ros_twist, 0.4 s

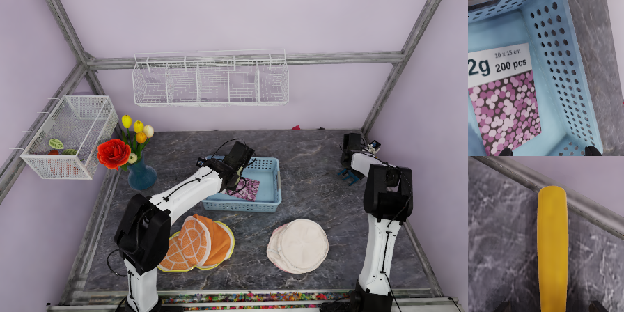R 530 -485 19, 35 -61 -71, -85 -52 2, 51. L 427 54 150, 64 -2 -77, 71 -36 61, 50. Camera -101 49 892, 63 0 -78, -2 -100 -1

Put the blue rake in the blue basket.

right_twist: {linear: {x: 0.007, y: -0.009, z: -0.012}, angular: {x: 0.00, y: 0.00, z: 0.00}}
right_gripper: {position: 0.051}
left_twist: {linear: {x: 0.001, y: -0.001, z: 0.038}, angular: {x: 0.04, y: -0.11, z: 0.00}}
left_gripper: {position: 0.051}
